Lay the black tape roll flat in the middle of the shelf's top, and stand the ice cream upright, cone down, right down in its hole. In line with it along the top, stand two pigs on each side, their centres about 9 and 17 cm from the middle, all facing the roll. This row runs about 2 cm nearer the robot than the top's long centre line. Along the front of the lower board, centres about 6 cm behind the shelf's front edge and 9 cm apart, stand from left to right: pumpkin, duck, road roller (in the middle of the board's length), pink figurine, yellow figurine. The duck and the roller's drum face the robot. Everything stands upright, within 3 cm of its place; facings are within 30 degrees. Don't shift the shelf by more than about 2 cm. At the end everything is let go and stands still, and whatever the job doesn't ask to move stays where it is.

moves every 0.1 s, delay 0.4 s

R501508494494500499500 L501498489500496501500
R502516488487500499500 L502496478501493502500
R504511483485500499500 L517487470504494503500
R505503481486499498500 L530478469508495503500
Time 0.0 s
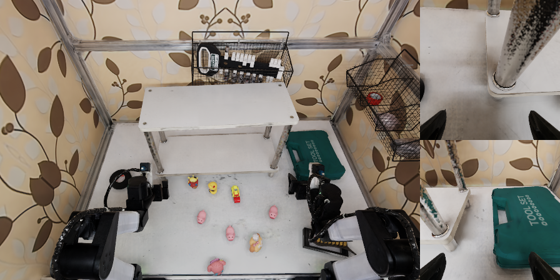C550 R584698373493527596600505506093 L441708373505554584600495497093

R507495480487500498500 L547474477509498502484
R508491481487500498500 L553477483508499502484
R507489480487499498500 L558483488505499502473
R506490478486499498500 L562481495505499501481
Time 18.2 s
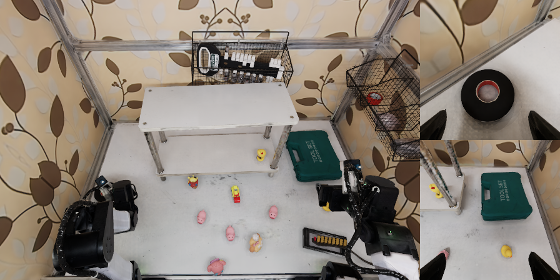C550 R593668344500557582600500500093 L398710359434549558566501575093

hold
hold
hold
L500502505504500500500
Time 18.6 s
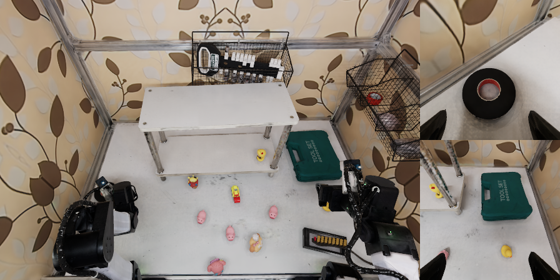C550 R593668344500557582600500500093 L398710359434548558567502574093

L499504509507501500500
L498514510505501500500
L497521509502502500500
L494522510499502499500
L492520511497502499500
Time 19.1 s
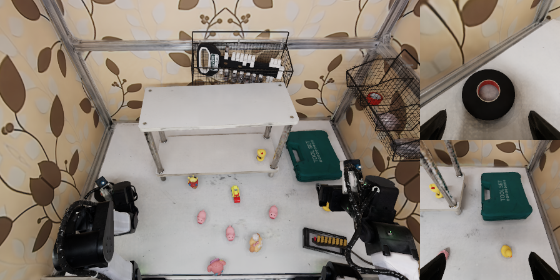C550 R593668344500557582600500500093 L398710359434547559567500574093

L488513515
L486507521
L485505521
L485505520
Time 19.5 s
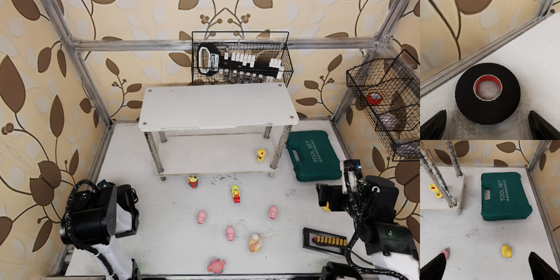C550 R593668344500557582600500500093 L397718360435548558567501574093

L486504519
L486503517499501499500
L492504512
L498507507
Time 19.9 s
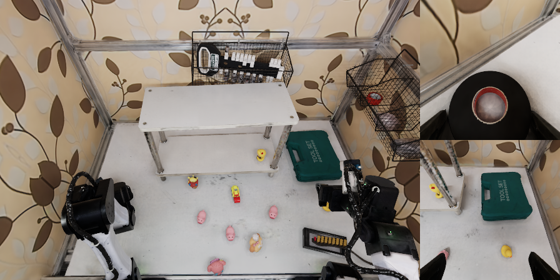C550 R593668344500557582600500500093 L391719365434548558567501574093

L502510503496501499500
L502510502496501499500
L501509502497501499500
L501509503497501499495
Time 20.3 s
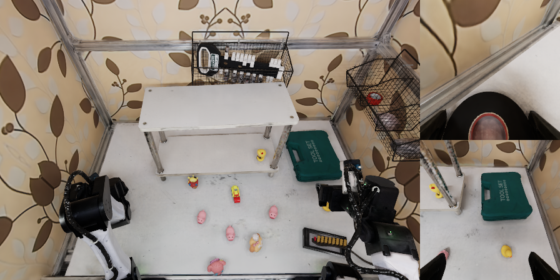C550 R593668344500557582600500500093 L387718369434546559566499575093

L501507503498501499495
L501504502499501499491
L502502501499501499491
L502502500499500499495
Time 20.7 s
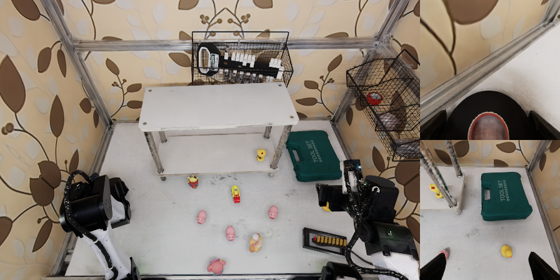C550 R593668344500557582600500500093 L387719369434548558567501575091

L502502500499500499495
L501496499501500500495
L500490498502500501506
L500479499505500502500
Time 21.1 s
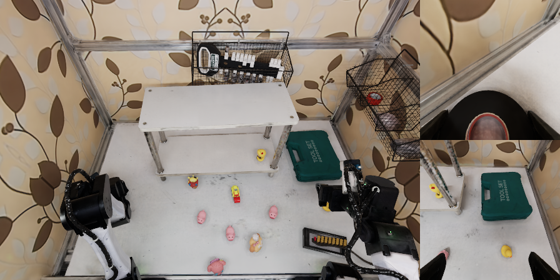C550 R593668344500557582600500500093 L387720369434548558567501574088

L501468499508500502500
L500469499509500502500
L499474501508500503500
L499484501506499502500
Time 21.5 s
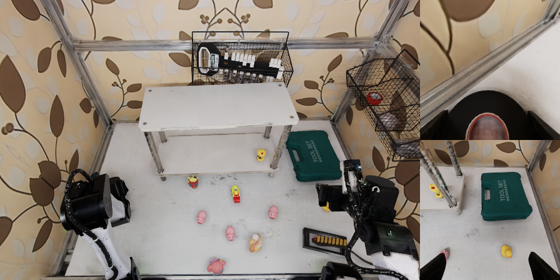C550 R593668344500557582600500500093 L387720370435548558567501574088

L500488500505499502500
L499488500505499502500
L499488499505499502500
L498487500505499502500
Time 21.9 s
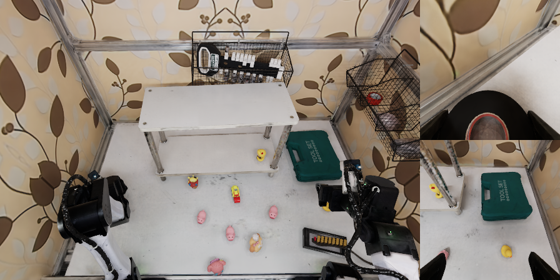C550 R593668344500557582600500500093 L387715370435546560568499574088

L498486502505499502500
L498488503505499502500
L498493502503499501500
L498498500
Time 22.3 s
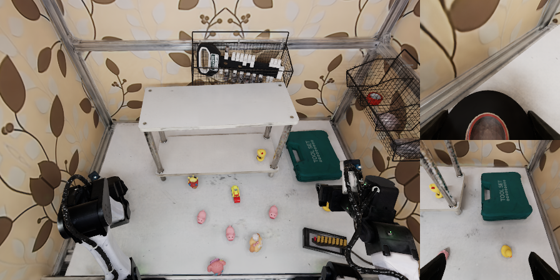C550 R593668344500557582600500500093 L387715369435546560568499574088

hold
hold
L501487501502501501500
L502474503505502501500
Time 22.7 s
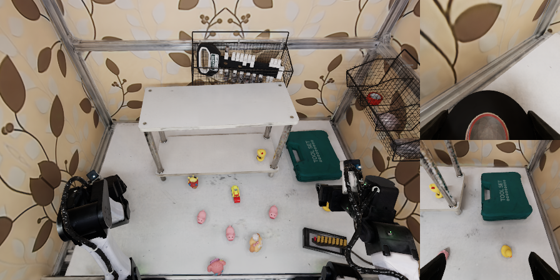C550 R593668344500557582600500500093 L387712370434542562567496574088

L507463507502506498500
L512462511496511495500
L519461516491516492500
L523460520488520490500
L525455521489522490500
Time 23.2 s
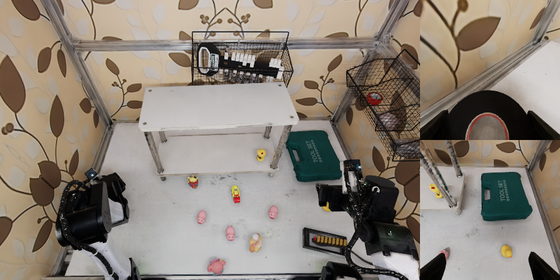C550 R593668344500557582600500500093 L387706370433538564567494574088

L526451520490522490500
L528446519492522491500
L529442518493522492500
L534440516494523493500
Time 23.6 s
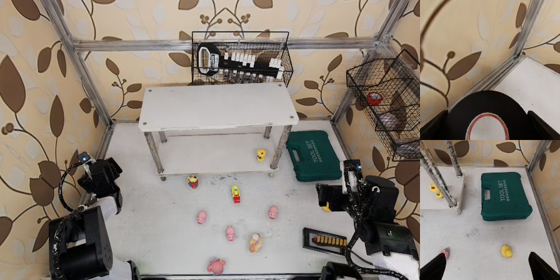C550 R593668344500557582600500500093 L391682378445538574577489563088

L538439515495523493500
L545440513496524494500
L551443513496524496500
L561453515495525498500
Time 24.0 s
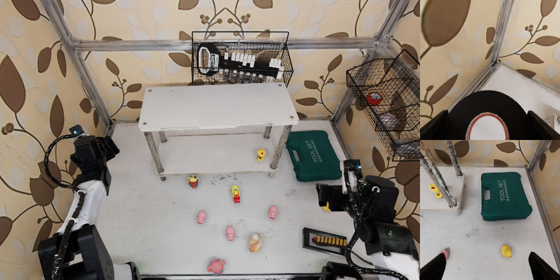C550 R593668344500557582600500500093 L397658385461539583587485548088

L566463517494525500500
L573476516493525501500
L577482515494524503500
L581490513495523504500
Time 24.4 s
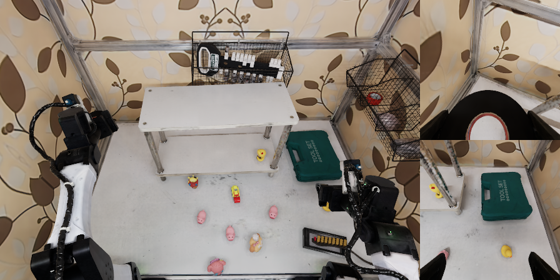C550 R593668344500557582600500500093 L406634389476535591593482532088

L583493513496522505500
L583499512496521506500
L582502512496519506500
L581508510496518507500
